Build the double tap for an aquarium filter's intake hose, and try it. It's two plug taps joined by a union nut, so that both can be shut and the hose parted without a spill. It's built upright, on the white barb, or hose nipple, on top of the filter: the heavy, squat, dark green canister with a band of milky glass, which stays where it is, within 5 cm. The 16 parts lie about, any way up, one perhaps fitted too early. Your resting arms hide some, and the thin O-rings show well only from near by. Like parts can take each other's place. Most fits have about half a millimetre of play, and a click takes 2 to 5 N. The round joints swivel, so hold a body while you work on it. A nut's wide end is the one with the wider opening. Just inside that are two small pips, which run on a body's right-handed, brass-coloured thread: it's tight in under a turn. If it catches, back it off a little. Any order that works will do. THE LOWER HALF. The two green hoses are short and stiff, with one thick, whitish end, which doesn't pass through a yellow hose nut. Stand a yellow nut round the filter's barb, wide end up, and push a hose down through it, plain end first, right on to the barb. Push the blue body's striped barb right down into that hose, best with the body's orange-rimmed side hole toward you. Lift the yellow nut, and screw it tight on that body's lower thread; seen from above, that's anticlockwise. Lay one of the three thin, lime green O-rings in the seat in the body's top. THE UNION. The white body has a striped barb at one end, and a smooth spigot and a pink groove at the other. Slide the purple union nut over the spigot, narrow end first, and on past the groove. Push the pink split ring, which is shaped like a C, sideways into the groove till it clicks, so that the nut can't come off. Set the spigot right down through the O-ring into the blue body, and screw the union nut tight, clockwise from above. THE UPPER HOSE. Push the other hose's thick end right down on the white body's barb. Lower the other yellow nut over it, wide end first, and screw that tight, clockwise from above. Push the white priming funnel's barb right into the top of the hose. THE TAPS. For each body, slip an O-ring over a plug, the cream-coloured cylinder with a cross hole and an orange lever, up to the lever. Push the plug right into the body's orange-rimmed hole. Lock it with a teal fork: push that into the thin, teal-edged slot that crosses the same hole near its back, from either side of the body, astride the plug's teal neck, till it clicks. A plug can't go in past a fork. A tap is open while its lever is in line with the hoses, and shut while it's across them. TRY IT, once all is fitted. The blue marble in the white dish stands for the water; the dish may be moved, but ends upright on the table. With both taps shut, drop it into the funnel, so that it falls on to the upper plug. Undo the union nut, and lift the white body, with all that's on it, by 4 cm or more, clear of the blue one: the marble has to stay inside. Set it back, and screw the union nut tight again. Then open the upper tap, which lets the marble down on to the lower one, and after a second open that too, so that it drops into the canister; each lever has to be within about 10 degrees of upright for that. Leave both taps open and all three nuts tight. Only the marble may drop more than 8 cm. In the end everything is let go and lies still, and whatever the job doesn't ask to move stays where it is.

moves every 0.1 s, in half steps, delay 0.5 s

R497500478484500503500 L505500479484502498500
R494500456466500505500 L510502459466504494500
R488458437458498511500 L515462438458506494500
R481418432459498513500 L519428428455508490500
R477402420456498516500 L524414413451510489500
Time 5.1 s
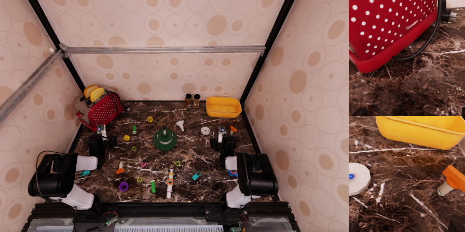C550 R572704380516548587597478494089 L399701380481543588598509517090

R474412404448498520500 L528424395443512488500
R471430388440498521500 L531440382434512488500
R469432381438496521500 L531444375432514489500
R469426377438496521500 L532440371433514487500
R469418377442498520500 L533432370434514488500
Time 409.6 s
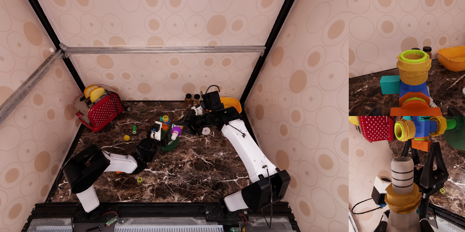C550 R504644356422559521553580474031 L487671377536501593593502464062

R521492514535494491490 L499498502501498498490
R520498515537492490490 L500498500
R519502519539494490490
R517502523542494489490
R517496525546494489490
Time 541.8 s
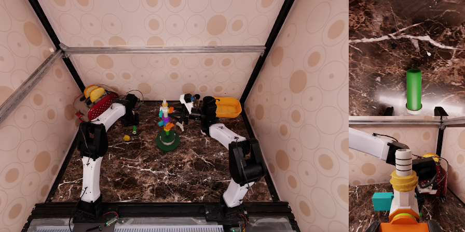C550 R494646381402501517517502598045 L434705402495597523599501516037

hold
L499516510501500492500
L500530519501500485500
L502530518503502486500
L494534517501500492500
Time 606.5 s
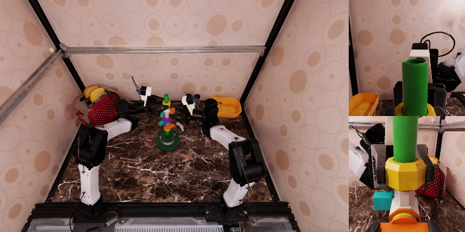C550 R496646380402498518518500598046 L493633382597474497497500400036

L500502500500500500532
L500502500500500500532
L500492500503498497520
L502478494511500493500
L503476492513500494500
L500476494513498494500
L500476494513498494500
L499478496511498493500
L504486508509486499500
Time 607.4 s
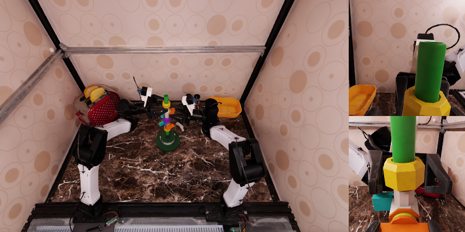C550 R496646380401498517517500599046 L493636383597478498496493400066

L508496520505472504500
L505500523500458511500
R496500499 L502506518494448517500
R494500498 L500508513493442519500
R494500498 L496508511493440521500
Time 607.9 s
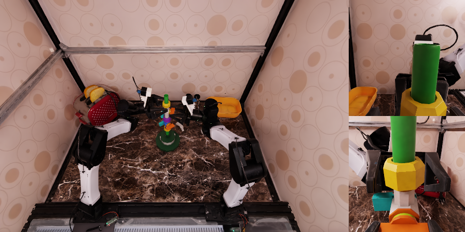C550 R496646380401498517517500599046 L493636383597477498497496400066

R496500499 L492510512493440521500
L487514514490440522500
L480512514489440519500
L474506514490438518500
L477498507492442516500
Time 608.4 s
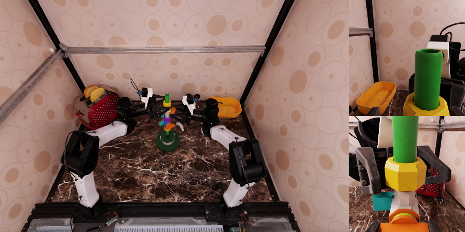C550 R496646380402498518518500598046 L493634384596483524524499403066

L478488497493446513500
L482480490497458509500
L483478488498466506500
L479482493499476504500
L478486497499484502500
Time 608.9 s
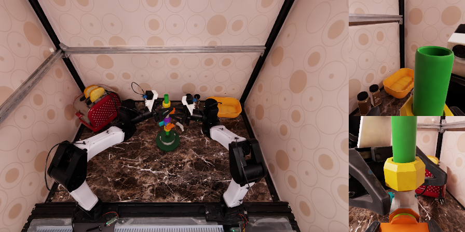C550 R496646380402498518518500598046 L494637385586494550550498414066

L478482497502490501500
L481478493503494499500
L484474490505496498500
L484474490505496498500
L486474491505498498500
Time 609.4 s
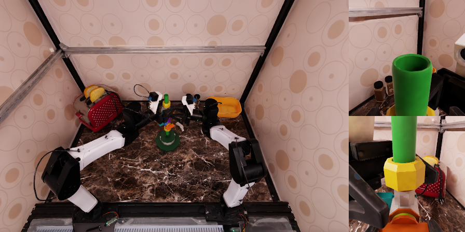C550 R496646380402498518518500598046 L495636384575501566566499425066

L490484492
L497500497
L500510500
L501512503
L501506503
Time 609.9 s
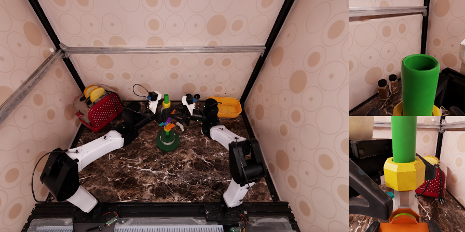C550 R496646380402498518518500598046 L493635384573501568568500427066

L502504501
L502504501
L502504501
L502504501
L502504501
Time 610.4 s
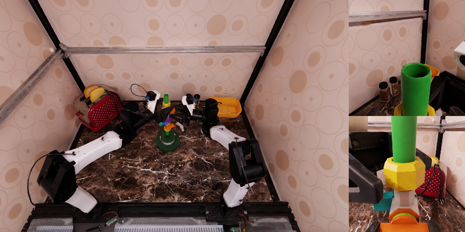C550 R496646380402498518518500598046 L493633383573500569569500427066

L502504501
L502504501498500499461
L501504503498500499461
L501504503498500499479
L501504503498500499492
L502504501498500499492
L502504501500500500492
L501504503
hold
R499502497500496500490 L506502494500514500490
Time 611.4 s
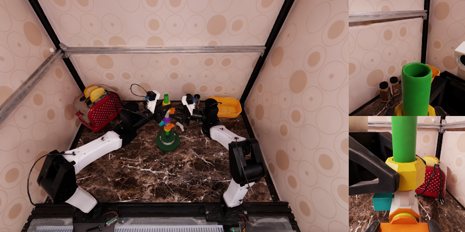C550 R496646380402498518518500598046 L492633383573500569569500427035

R498502495500492500490 L512502485500530500490
R498502495500490500490 L511502481499544502490
R499502496498488499490 L514500477499552502490
R499502496498486499490 L514502479499554502490
R501502498498486499490 L512504479499556504490
R499502497498486499490 L510506478497556503490
R499502496498486499490 L508510477494556504490
R499502496498488499490 L508512477492556504490
R501502496498488499490 L505514479492556506490
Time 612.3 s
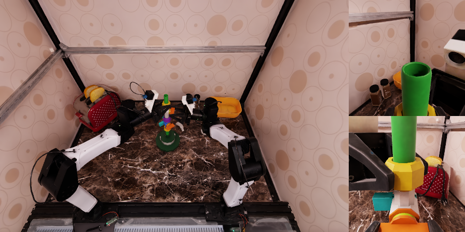C550 R496646380401498513513500599046 L492633382583499556556501417035

R501502496498486499490 L503516478492556506490
R499502496498486499490 L501518479490556505490
R499502496498486499490 L501520479490556505490
R499502496498486499490 L499520478490556505490
R501502496498486499490 L498520482490554505490
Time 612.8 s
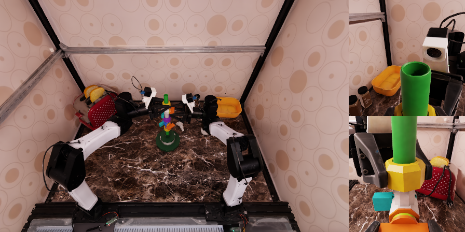C550 R496646381400498506506500600046 L493633382595499530530501405035

R501500498498486499490 L495518483490552505490
R500502500498490499490 L497508490494540504490
R499502502500494500490 L499500497499528502490
L497500497499518502534
L497500497499512502534
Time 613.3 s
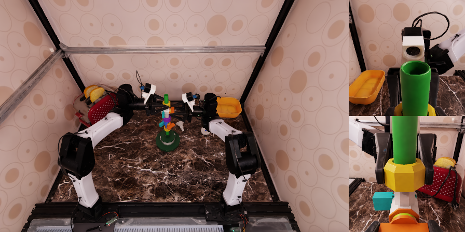C550 R496646381400499499499499600046 L493633382600499500500501400035

L497500497497508501522
L497494497
L497490497
L496490499
L496492499
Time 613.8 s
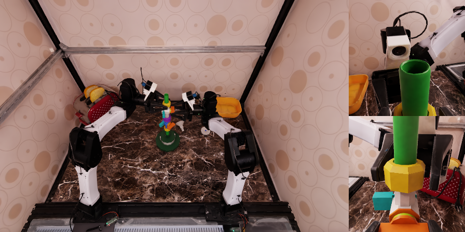C550 R496646382400499495495499600046 L493634382598500481481500402057

L497494501
hold
R497500508500514500490 L500498511501484498500
R495500515502528501490 L504496518503470499500
R497500514502542501490 L504496520503456497500
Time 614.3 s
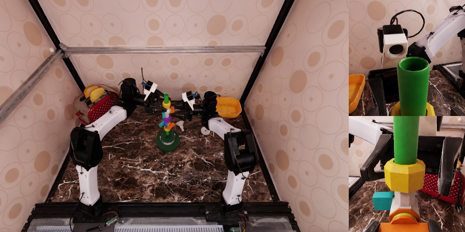C550 R496646382400499494494499600046 L493634381598500478478500402068

R499500508499552502490 L501482515506448496500
R502500507499558502490 L497462503510444495500
R501500509499562502490 L495456502513442494500
R503500510500562500490 L497460503512442496500
R503502510500562500490 L496466505510442495500
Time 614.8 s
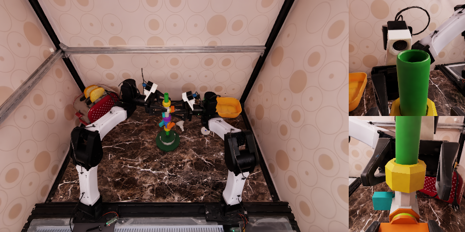C550 R496646382400498501501499600045 L493638384599501486486496401068

R505502510500564500490 L493470508510440495500
R507502511498564499490 L491472507510440495500
R506502506498558499490 L490470503510446495500
R506502502499548497490 L490468499510454495500
R506504500501542498490 L489468494510462495500
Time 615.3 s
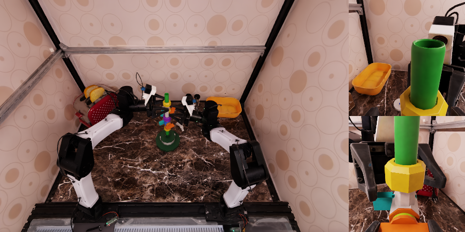C550 R496646381405498532532500595045 L493637385598502518518497402068

R506504496501532498490 L491470490508470494500
R503502492501524498490 L494470487508478494500
R501502490501520498490 L495470483509482493500
R501502490501514498490 L495470483509486493500
R501504490501510498490 L495470483509490493500
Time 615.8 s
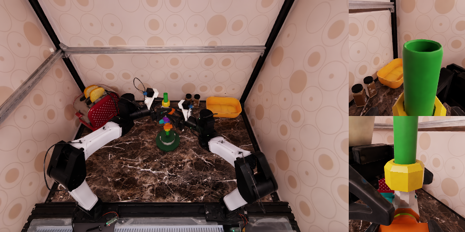C550 R494646380416498555555501584045 L493638385591504542542497409068

R503502492499506497490 L495468485510494495500
R503504491 L495470485510496495500
R503502491 L495470483510496495500
R503504491 L496470486508496494500
R503504492 L499476491508498496500
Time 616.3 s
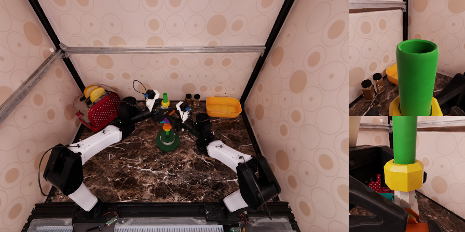C550 R494646379423498564564500577045 L493638385586504551551497414068

R504504495 L499488497
R505502498
R503502499 L499508502
L499508502
L500506500
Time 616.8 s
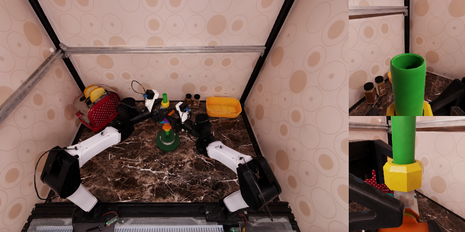C550 R493646378424498565565500576045 L493634383585500553553500415068

L500504500
L499504502
L499504502
L500504500
hold
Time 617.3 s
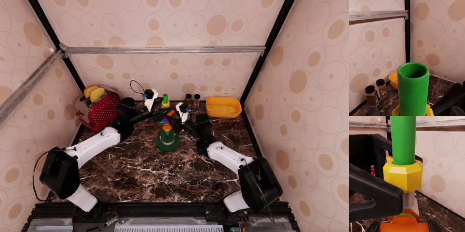C550 R494646378425498566566500575045 L492633383584500554554500416068

L502504501
L500504500498500499460
L499504502498500499460
L499504502498500499477
L502502501500502500491
L503502499500502500492
L503502499498502499492
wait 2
R496502494500488500490 L506518494495512502490
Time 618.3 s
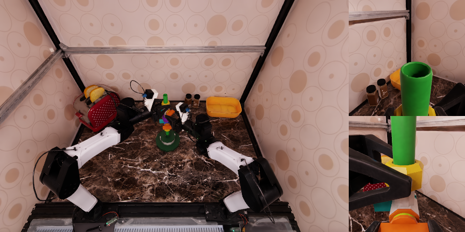C550 R494646378425498566566500575045 L492634383584500555555500416036

R493502489500476500490 L508532488490524505490
R492502487500464500490 L510530484492536506490
R489502488500456500490 L512528485492542506490
R492500493500454500490 L510528491492544506490
R492500493500454500490 L509528493490544505490
R493502491500454500490 L507526492490544505490
R494502492500454500490 L505526491490544505490
R494502492498452499490 L503524491490542505490
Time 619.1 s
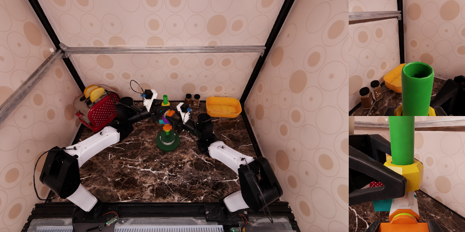C550 R494646377418498557557500582045 L493634381590499544544500410036

R494504492498452499490 L503524492490542505490
R496502492498454499490 L501524492490542505490
R496502492497454501490 L501522492490542505490
R497500497497458501490 L499520496490538505490
R498502499498462499490 L500518500490534505490
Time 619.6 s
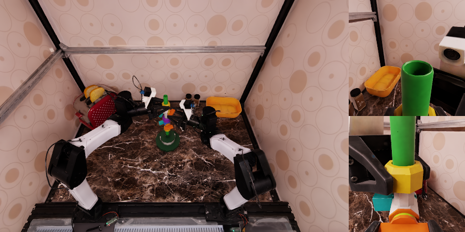C550 R495646378407498536536499593045 L493634381598499521521501402036

R498502499498470499490 L499518502492526506490
R499500502500476500490 L499512502494520504490
R499502504502482501490 L501506504497514503490
R499502508502486501490 L499502508499510502490
R497502508502490501490 L499502508499508502490
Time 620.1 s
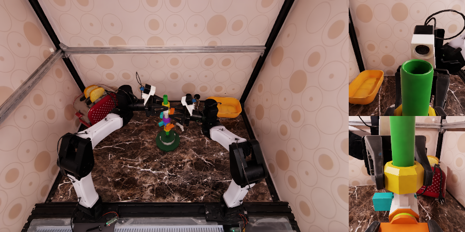C550 R495646379401499516516499599045 L493634381600499500500501400036

R498502506502492501490 L499502508
R499502504502494501490 L499502508
R499502504 L499502508
R498502506 L499502508
R498502506 L500502511
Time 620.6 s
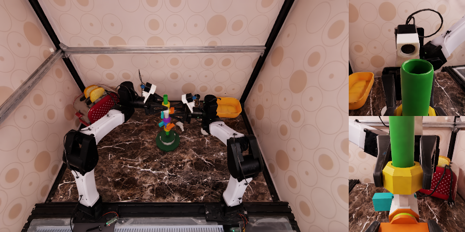C550 R495646380400499505505500600045 L493634380599500489489501401036

R499502504 L501502509
L500502506
L501502503
L499502502
hold
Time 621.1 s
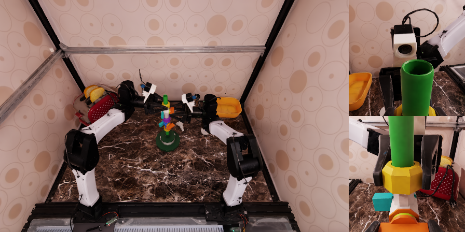C550 R495646381400499503503500600045 L493634381599500487487501401036

hold
hold
hold
L501502503502500501534
L503502503506500500534
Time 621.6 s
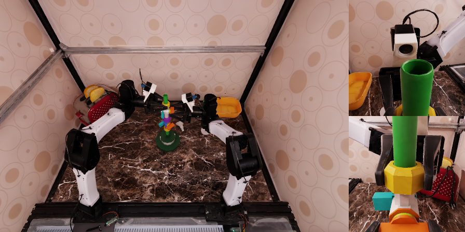C550 R495646381400499503503499600045 L493634381599500487487500401035

L503500503504500499522
hold
R500502511499514502490 L504494508504486499500
R502502520499528504490 L506490519505472498500
R504502518501544503490 L504490518505458498500
R507500515501556503490 L498484512503450497500
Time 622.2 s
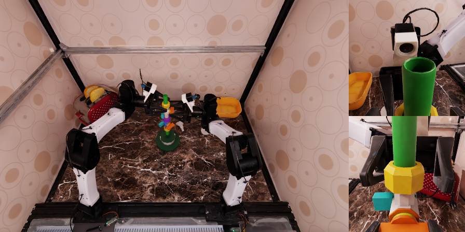C550 R495646381400499502502499600045 L493635381599501486486501401067

R506500508499560502490 L496464501508446494500
R507500511500564500490 L498466499508446494500
R508500513500564500490 L498468499508446494500
R510500514500566500490 L495472502506446496500
R512500513501566498490 L493476502504444495500
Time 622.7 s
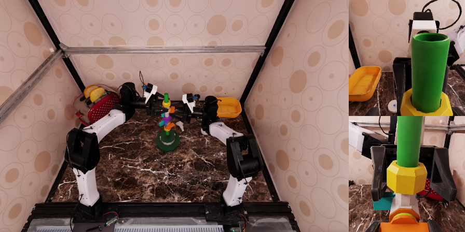C550 R496646382401497512512498599045 L493638385600502499499499400068

R515504512501566498490 L489472502506444494500
R513504507501558498490 L489468496506450494500
R509504503501550498490 L487462493509458493500
R508502501501542498490 L488462492509464493500
R510504501501532498490 L491466490507476492500
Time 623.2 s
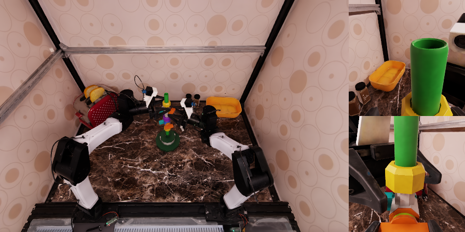C550 R495646380410497543543501590045 L493638386595504531531501405068

R509502499501524498490 L494470487507484492500
R506504494501518498490 L498474482505488493500
R501502490501516498490 L500476477505490493500
R501502490501514498490 L503476473505494493500
R501502490501510498490 L502478477505496493500
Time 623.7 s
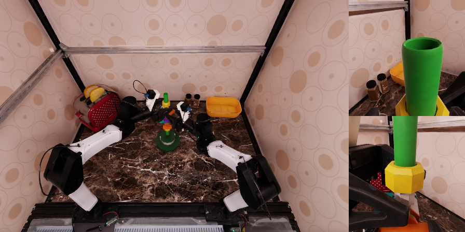C550 R494646379424497565565501576045 L492638386584505554554502416068

R503502492501506496490 L501482479504498495500
R503502492 L501482479504500495500
R503504492 L503482478504502495500
R503502491 L503484478504502495500
R503504492 L503484480504502495500
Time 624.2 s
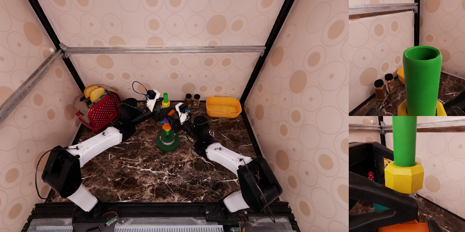C550 R494646379429497571571501571045 L492637386579504561561502421068

R504502495 L502484488
R505502498 L499486496
R504502499 L498488499
L496490501
L496492501
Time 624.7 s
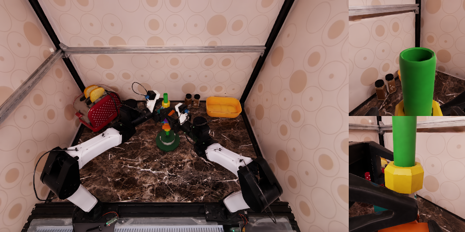C550 R494646378430497572572500570045 L492636384579503561561502421068

L497494501
L497498501
hold
L497500501499500502460
L499502502499500502460
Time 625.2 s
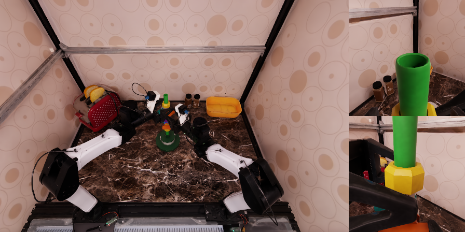C550 R494646378431497572572500569045 L493635383579501561561502421068

L500502500499500502477
L500502500499502502492
L500502500499502502492
L501502498499502502492
hold
